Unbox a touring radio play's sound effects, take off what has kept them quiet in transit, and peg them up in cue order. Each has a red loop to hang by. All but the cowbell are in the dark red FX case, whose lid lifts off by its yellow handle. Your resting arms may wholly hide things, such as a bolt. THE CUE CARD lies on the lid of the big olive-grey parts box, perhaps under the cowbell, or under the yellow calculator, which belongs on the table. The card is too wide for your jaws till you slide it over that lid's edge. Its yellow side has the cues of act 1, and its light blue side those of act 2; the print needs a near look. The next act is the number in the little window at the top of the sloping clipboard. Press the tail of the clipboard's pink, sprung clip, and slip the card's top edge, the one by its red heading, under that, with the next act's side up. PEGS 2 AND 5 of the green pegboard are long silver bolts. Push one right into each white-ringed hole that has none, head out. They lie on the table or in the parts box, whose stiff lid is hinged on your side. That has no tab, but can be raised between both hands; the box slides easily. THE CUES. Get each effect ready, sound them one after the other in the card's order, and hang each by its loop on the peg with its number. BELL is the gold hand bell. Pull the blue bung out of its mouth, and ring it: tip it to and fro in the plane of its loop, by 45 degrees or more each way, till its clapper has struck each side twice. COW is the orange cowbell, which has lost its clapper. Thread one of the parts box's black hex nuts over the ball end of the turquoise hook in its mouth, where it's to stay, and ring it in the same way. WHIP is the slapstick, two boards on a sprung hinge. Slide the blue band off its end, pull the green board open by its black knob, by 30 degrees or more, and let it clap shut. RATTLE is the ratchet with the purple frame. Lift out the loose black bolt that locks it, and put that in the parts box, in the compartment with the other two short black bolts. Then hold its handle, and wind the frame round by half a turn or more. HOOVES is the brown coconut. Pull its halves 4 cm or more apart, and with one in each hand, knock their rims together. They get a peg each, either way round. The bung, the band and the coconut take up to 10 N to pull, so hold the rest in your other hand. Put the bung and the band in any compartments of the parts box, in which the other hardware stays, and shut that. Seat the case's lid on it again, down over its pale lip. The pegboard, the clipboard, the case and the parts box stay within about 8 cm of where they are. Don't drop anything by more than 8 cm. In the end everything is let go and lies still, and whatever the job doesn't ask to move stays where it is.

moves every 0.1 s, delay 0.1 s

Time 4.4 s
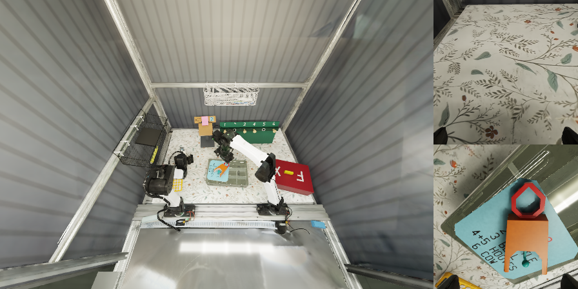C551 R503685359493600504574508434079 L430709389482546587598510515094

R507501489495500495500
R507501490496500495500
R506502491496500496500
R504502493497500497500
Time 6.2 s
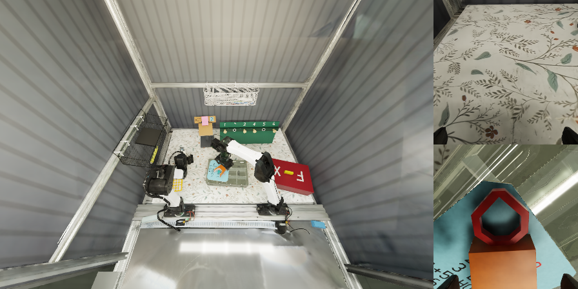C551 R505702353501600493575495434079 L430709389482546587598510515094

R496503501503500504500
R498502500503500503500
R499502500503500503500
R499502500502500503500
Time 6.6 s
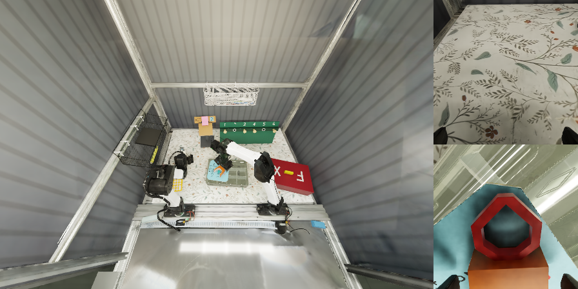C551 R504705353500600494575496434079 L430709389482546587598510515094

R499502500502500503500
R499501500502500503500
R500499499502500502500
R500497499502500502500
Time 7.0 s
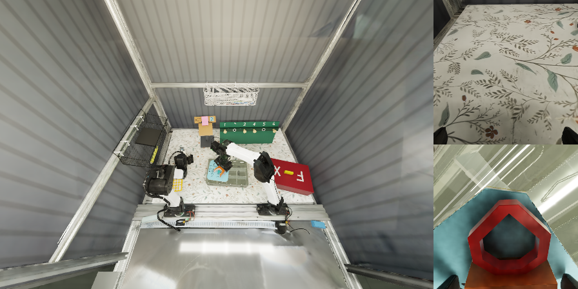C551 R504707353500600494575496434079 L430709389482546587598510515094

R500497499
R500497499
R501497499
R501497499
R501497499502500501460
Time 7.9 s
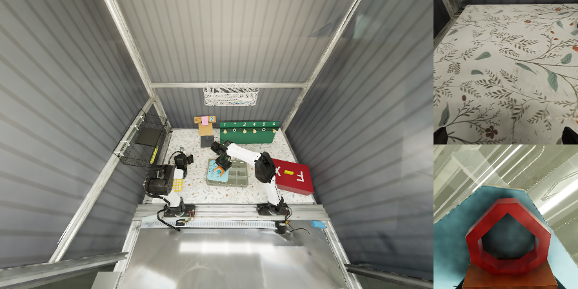C551 R504708353498600495575498434055 L430709389482546587598510515094

R501496501501500501460
R501497501
hold
hold
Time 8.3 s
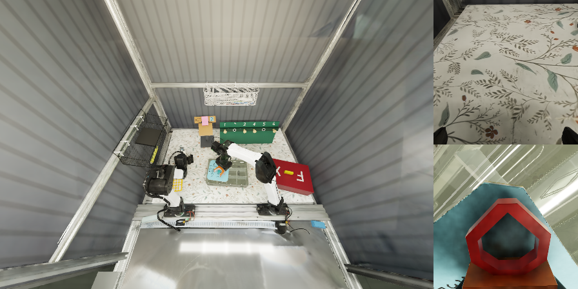C551 R504706353497600496575499434055 L430709389482546587598510515094

R500502501
R500502501
R500502501
R500502501
R500502501
R501502501
R501502500
R501502500
hold
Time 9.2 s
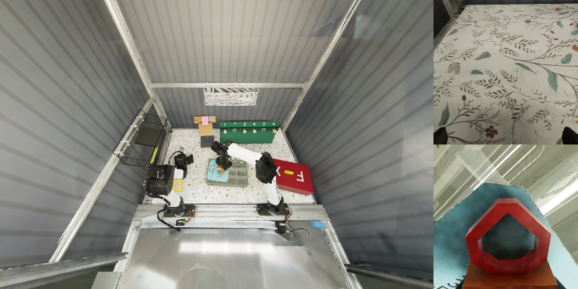C551 R504706353497600496575499434055 L430709389482546587598510515094

hold
R501488501
R501475501
R512471507500503499490
R523472513500506500490
R537484516498509498490
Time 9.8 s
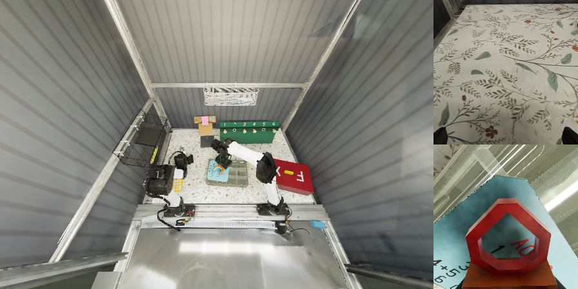C551 R504701354497600497574500433055 L430709389482546587598510515094

R544487519499511499490
R545490518499510499490
R531493510499506499490
R529495511500505500490
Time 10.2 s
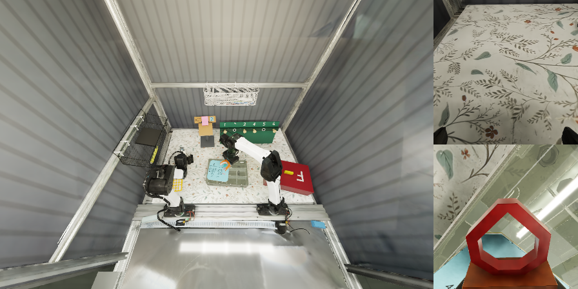C551 R516699362497600496565499424055 L430709389482546587598510515094

R531496513500506500490
R537496516500508500490
R528494515501506501490
R529494515501506501490
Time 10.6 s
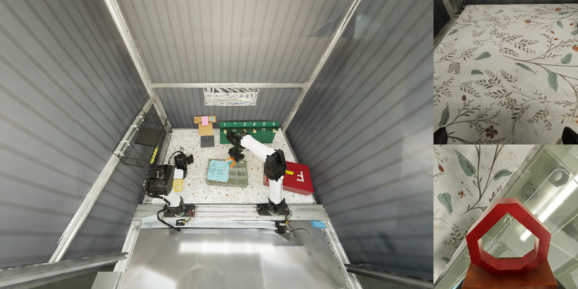C551 R528699368498600495556498417055 L430709389482546587598510515094

R530495515501506501490
R535495518501507501490
R528495514501506501490
R528495515501506501490
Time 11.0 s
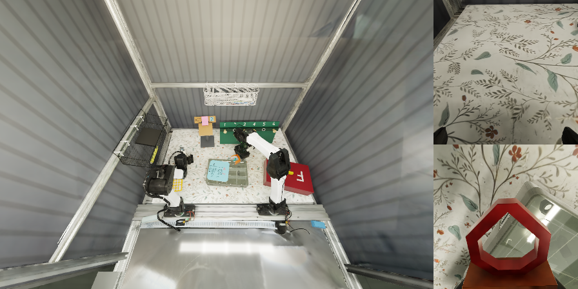C551 R537699373498600496550498413055 L430709389482546587598510515094

R529495515501506501490
R534494518501507502490
R527494515501506502490
R527494516501506501490
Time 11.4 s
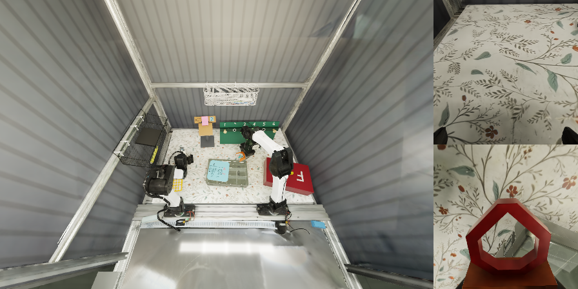C551 R547699378497600496542498409055 L430709389482546587598510515094

R527494517501506501490
R532494521501508501490
R526497516499506501490
R527504516498506501490
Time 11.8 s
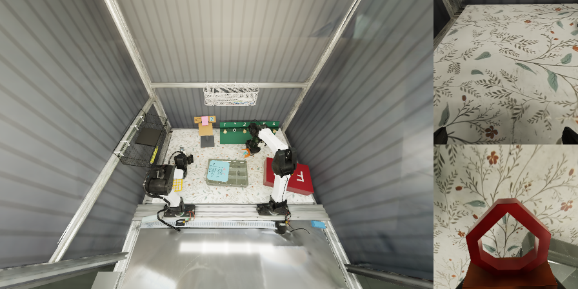C551 R557697385496600500533501406055 L430709389482546587598510515094

R527510515497506501490
R522510513497505501490
R522516514498505501490
R518521514499504501490
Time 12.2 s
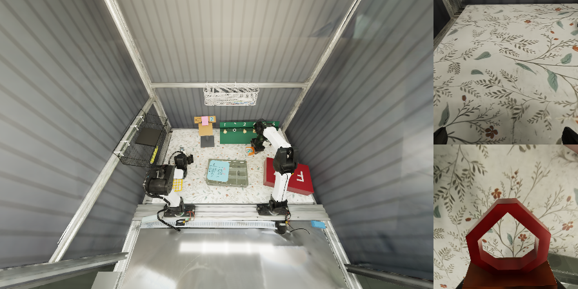C551 R566699389496600499525500403055 L430709389482546587598510515094

R511533512
R506543508
R502538504
R499535506
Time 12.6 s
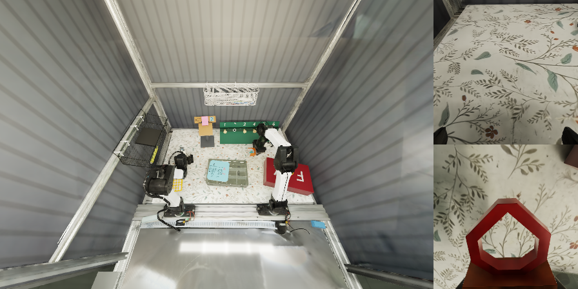C551 R570706391497600498522499402055 L430709389482546587598510515094

R499529508
R499529506
R500528505
R500525504
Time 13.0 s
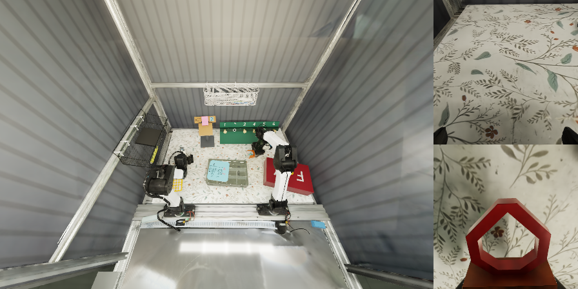C551 R570714391496600499522500402055 L430709389482546587598510515094

R500522504
R500519502
R500518502
R500519501
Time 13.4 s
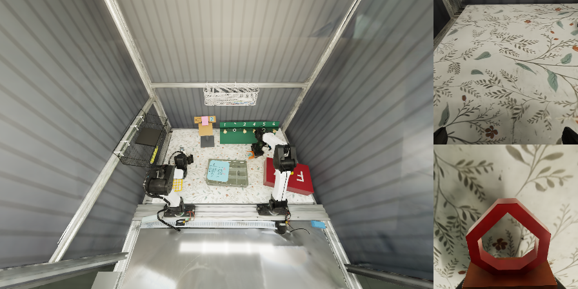C551 R570718392496600500522501403055 L430709389482546587598510515094

R500519500
R500519500
R500516499
R500513500
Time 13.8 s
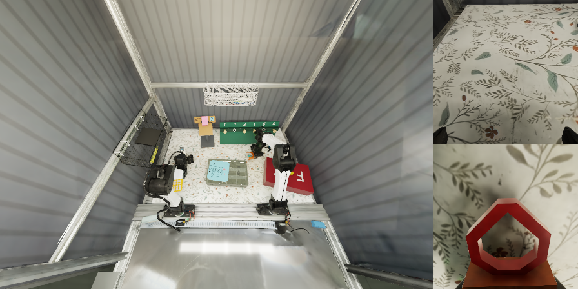C551 R570721392496600500522501403055 L430709389482546587598510515094

R500511499
R500510499
R500510498497500501490
R500510498497500501490
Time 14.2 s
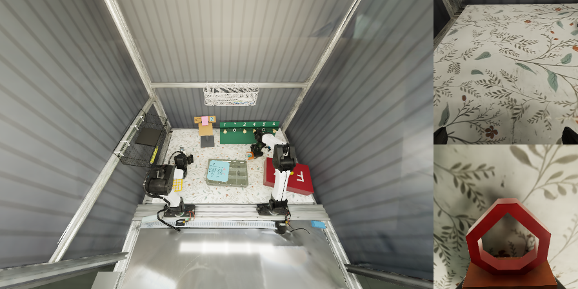C551 R569721393496600500522501403055 L430709389482546587598510515094

R500508498497500501490
R500505499
hold
hold
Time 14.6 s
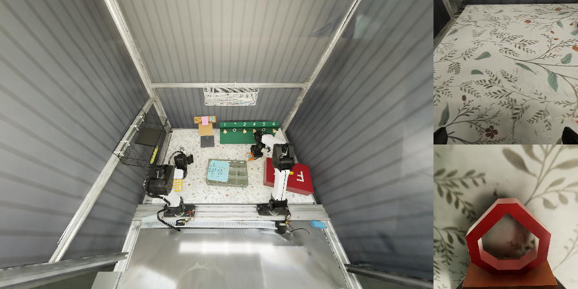C551 R570724392496600498522499403055 L430709389482546587598510515094

hold
hold
hold
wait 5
R500499501500500500522 L506499498496504495460
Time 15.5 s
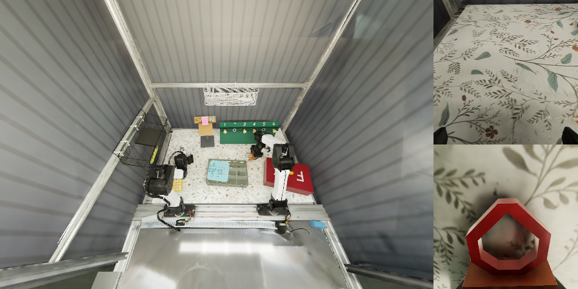C551 R570724392496600498522499403055 L430709389482546587598510515094

R500499501500500500522 L511499495492507491460
R500499501500500500520 L518497494488510486460
L522492494487512483481
R500486499 L527495493485513482490
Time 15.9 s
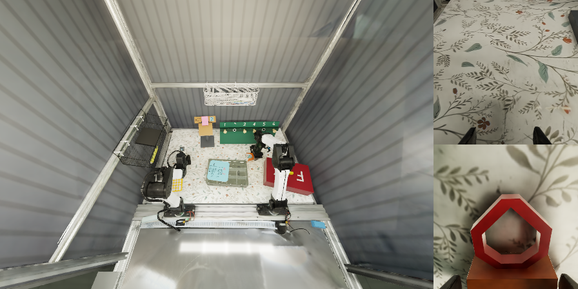C551 R569723392495600498522499403076 L433708388493553584600501508037

R500472499 L530501488482514481500
R500459500 L533504485480515481500
R500452498 L534503484480515480500
R493454489500495500500 L536499484481515480500
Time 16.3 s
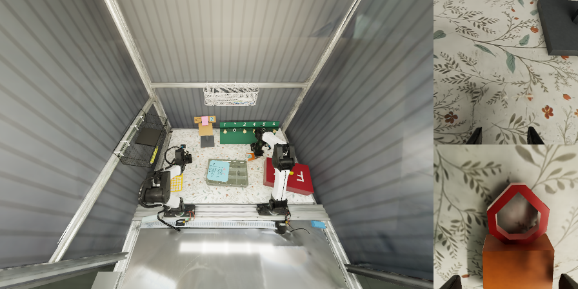C551 R569717394495600498522499403076 L440708386511564576599487497037

R486457482501491500500 L537497484482514480500
R475464474502485500500 L536497484482514480500
R465467472504480501500 L536499483482514481500
R468475476504482501500 L530502485484511484500
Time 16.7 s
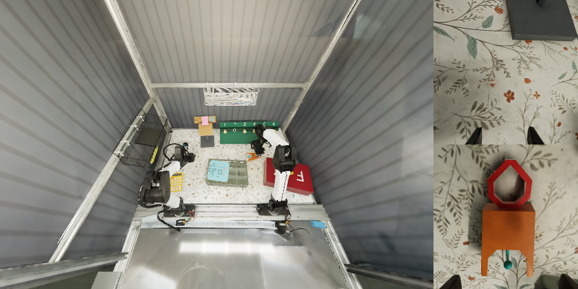C551 R566707390495600498530499405076 L449705384532570564594468488037

R469481473503481501500 L529503484484511484500
R470484473503481501500 L530501484484512484500
R475487477503484500500 L526499487486511486500
R470484476504482501495 L526498486486511485500
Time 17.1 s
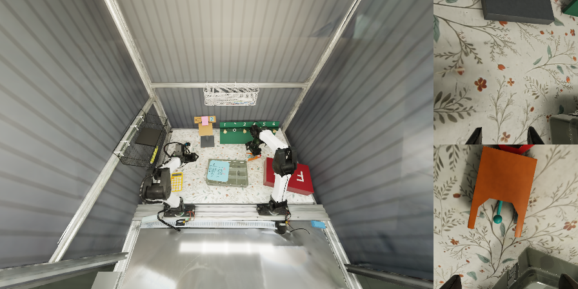C551 R555702382495600499549502413076 L457705382548572550587453485037

R468484475504480501495 L527498484485512484500
R474487477504483501500 L523498485487511486500
R471488475504482501500 L522497485486512485500
R469489474504481501500 L522495483485513484500
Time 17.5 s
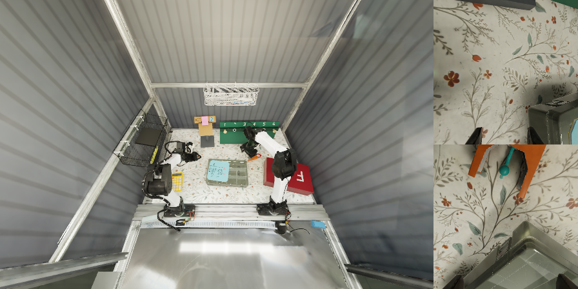C551 R546699376494600501564505423072 L462705380560570538579441483037

R474490479504484501500 L519495485487512486500
R471491477505482501500 L516495483486512484500
R471492476505481501500 L514495481485513483500
R476493480505484501500 L510495483487511485500
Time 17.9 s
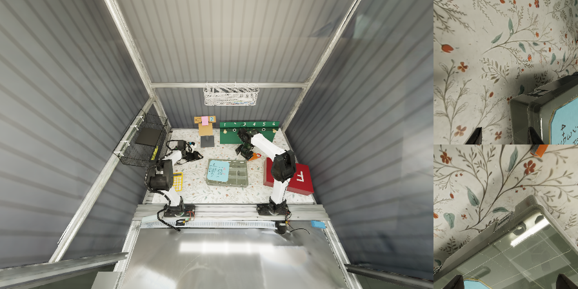C551 R538698368493600501577506436072 L466704379571566524570431483037

R471494480506482502500 L507494482486512484500
R470495479507481502500 L505491479485512482500
R475496483506484502500 L504491482486510484500
R471496481507482502500 L502491480486510484500
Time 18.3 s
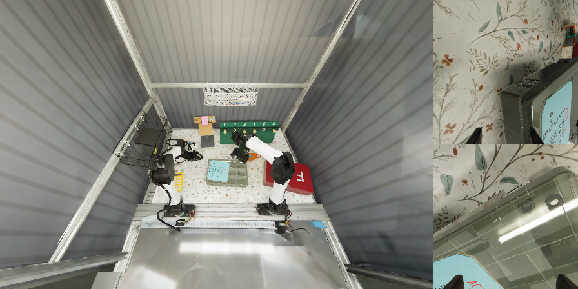C551 R530698362492600501586507449072 L466704378579560513562423484037

R471497482507481503500 L501490478486510483500
R475497485507484503500 L501489481487509485500
R475497484506484503500 L499490481487507485500
R478497487506486503500 L500488481488507486500
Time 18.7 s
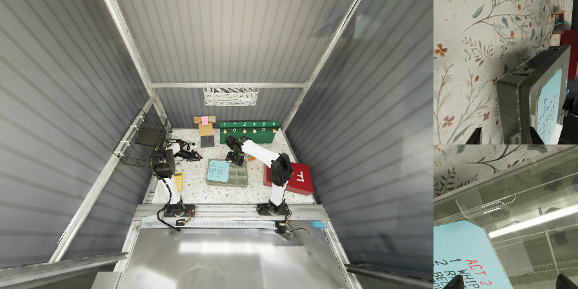C551 R522698355491600502593509465072 L464704376584554502553417485037

R480498488506487502500 L500487483489506487500
R481499489506489502500 L500487485489504488500
R486499493505492502500 L501487485490503489500
R489500495505493502500 L501487486490502489500
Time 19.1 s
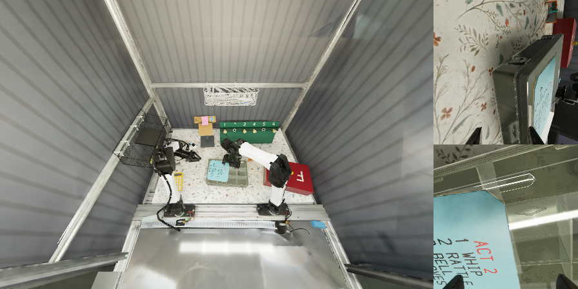C551 R517698351490599503597511477072 L463704375587549494547413485037

R491500496504494501500 L500488488490501489500
R490501495504494501500 L500489489489501489500
R490501494504494501500 L500489490489501490500
R489502495504494501500 L500488490489501490500
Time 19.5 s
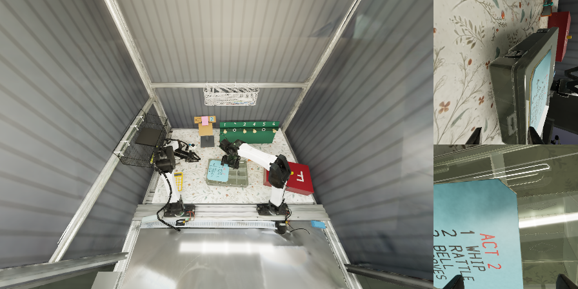C551 R514698349489599503598512483072 L461704374589545489543411486037

R490502495504494501500 L500487489489501490500
R492502497503495501500 L501487490490499491500
R494502498503496501500 L502487491490498492500
R496502500503498500500 L503487492491498493500
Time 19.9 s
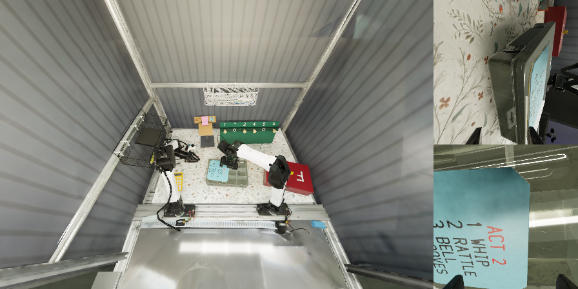C551 R513698348488599504598512486072 L460703373590542486541410487037

R496503500503498500500 L504488493491498493500
R496502500503498500500 L503488494491497493500
R496502499 L503489494491497493500
R497502499 L503491494491497494500
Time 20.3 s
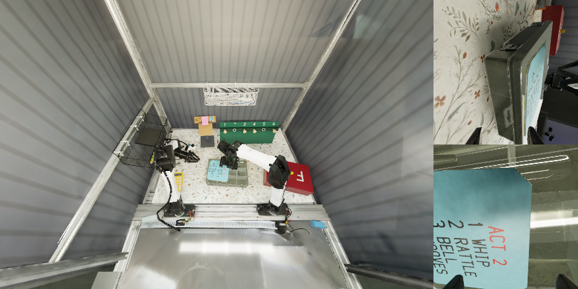C551 R512699348488599505598512487072 L461702373590540486539409488037

R499502500 L502493495493498496500
L502494495495499497500
L501496497496500499500
L500498498
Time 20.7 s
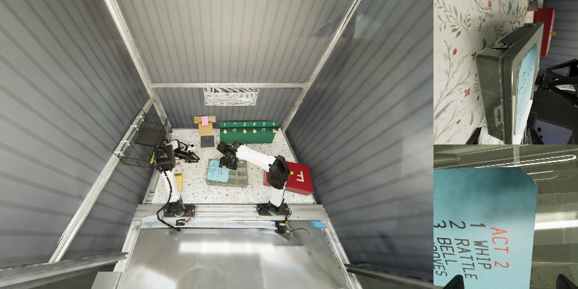C551 R512699348488599506599512489072 L461701372592535486535407494037

hold
hold
hold
hold
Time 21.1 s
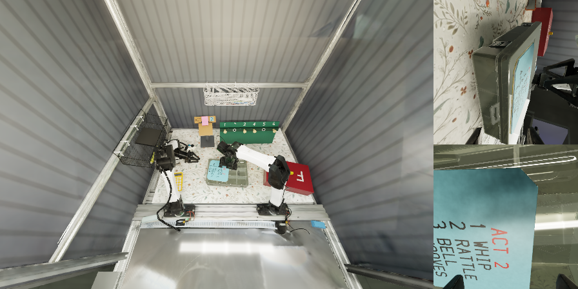C551 R512700348488599506599512489072 L461700371593535485534406495037

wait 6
R499509498
R498520496500499501500
R497523497
R494520500
R490511503502499503500
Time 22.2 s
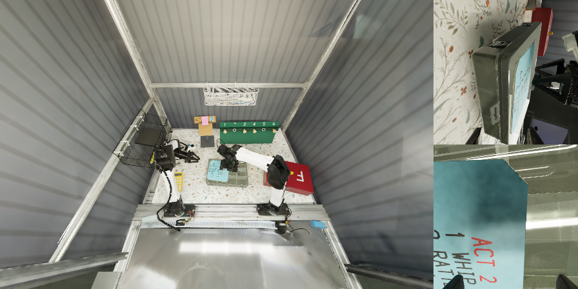C551 R514706346491599504599510489072 L461700371593535485534406495037

R489509504502499503500
R485506503
R482506503
R479506503
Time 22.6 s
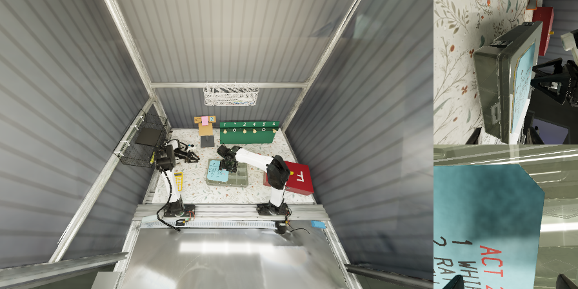C551 R511708347488599506599513490072 L461700371592535485535406495037

R476505505
R476504506
R477504505
R478504504
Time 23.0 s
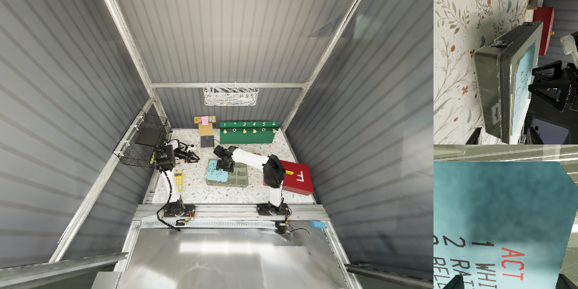C551 R506708348487599507599513492072 L461700371592535485535406495037

R478504503
R479504503
R481505503
R484505503498502499500
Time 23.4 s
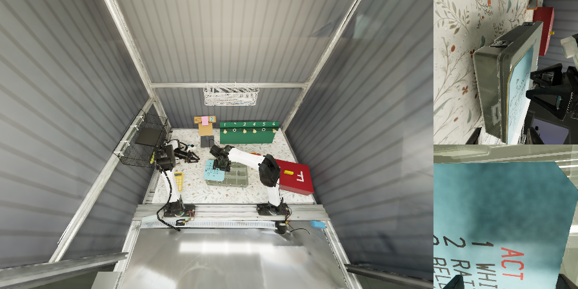C551 R500708349487599507599514492072 L461700371592535485535406495037

R489505502498502499500
R490505501
R489505501
R486505501
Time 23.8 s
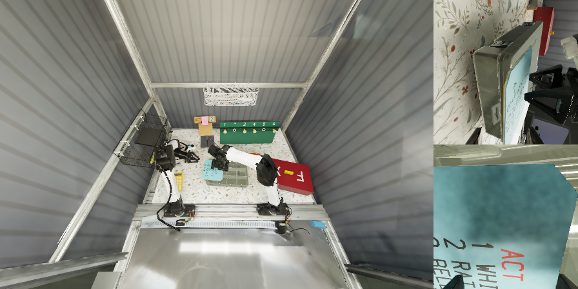C551 R498708349487599507599513491072 L461700371592535485535406495037

R486504501
R489505501
R492505500
R494505500
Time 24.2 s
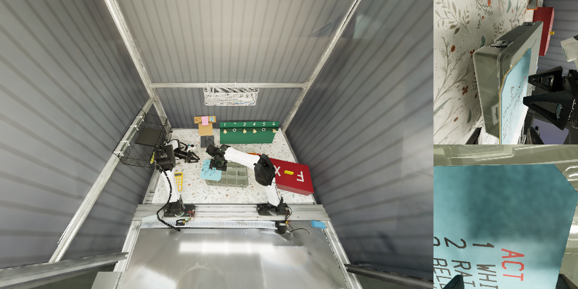C551 R495708350487599507599514492072 L461700371592535485535406495037

R495505500
R495505500
R495505500
R496505500
R497505499
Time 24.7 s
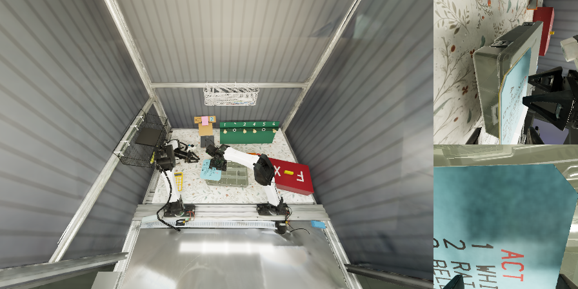C551 R495708350488599506599513491072 L461700371592535485535406495037

R497504499
R498504499
R498504500
R498504500
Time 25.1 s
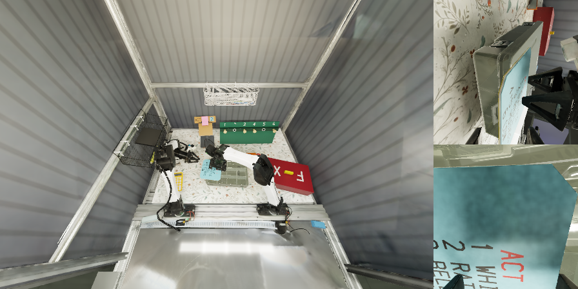C551 R494708350489599506599512490072 L461700371592535485535406495037

R498504500
R498504500
R498504500
R498504500
R498503500
R498503500
R498503500
R502500499 L508504497
R505495499 L516507495500499500500
R510490498 L524510492
R515484497 L528507493502498499500
R520477497 L525499499505497498500
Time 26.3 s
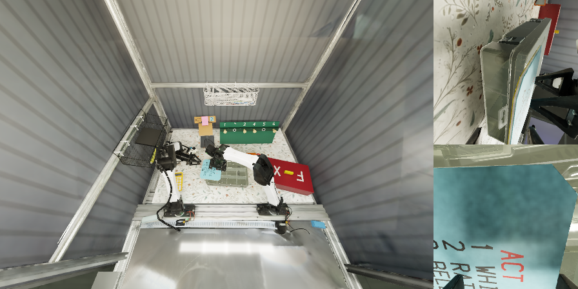C551 R494708350488599506599512490072 L465706368592536482536407500037

R524471496 L520493504507495498500
R524466495 L516491506507495497500
R524464498 L512491506506496497500
R523464499 L509489506506497497500
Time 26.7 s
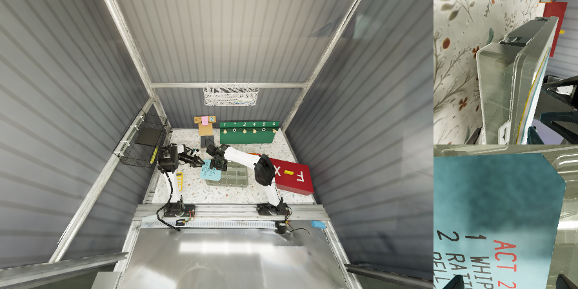C551 R496706348488599504599512490072 L471708366591537483538407500037

R522468499 L506488506505498497500
R521469499 L505487504505498497500
R520469500 L504487503505499497500
R520468500 L504487503505499497500
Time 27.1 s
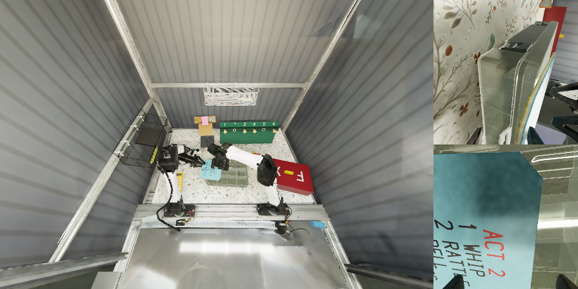C551 R499702348489599504599512490072 L471709367592537485538407500037

R519468500503501501500 L504487502505499497500
R518470501503500502500 L504488502505499497500
R516472501503500502500 L503492501503499498500
R514474502503500502500 L501496501
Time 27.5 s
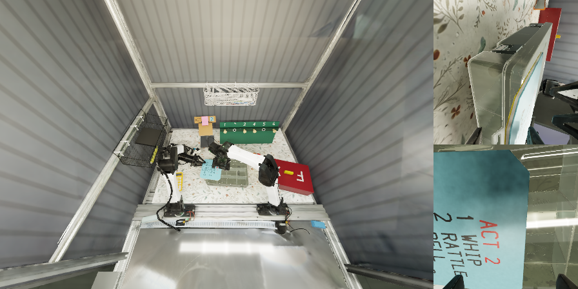C551 R500701348489599504599511490072 L472706368592536487536407496037

R514476501503501501500 L500499500500500499463
R513476501 L500500500499500500463
R513476501503501501500 L500501499499500500485
R511478501502500502500 L498505499500501503492
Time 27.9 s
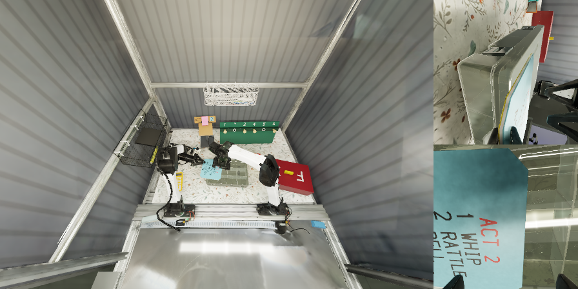C551 R502698347489599504599512490072 L473704368594532489532405496008

R508483502 L497506498500502504493
R504492501 L497506498500502504493
L497506498500502504493
R498501501 L498506498500502504493
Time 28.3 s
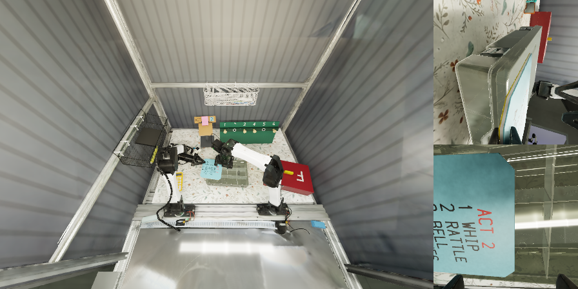C551 R504694348487599505599513490072 L473704368594532489532405496008

R498501501 L498506498500502504493
R498501501 L498506498500501504493
R498501501 L498505499500501503493
R498501501 L498505499500501503493
R498501501 L498505499500501503493
R499501501 L498505499500501503493
L498505499500501503493
R499502500 L498505499500501503493
R500502500 L498505499
R500502500 L498505499
R500502500 L498505499
R500502500 L498505498
R503501499505496497474 L499505498
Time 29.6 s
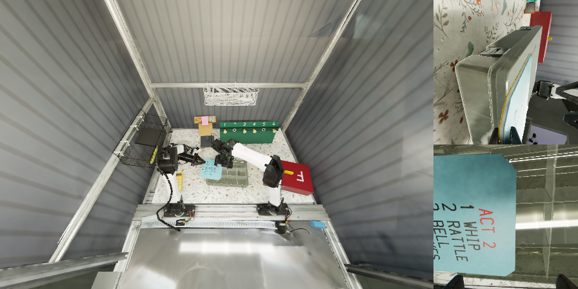C551 R504694348487599506599514490072 L473704368594533489532405496008

R505500499511491495474 L499505498
R509498498516486493486 L499505498
R510496496519483492500 L498505498
R511490498521482493500 L498504498
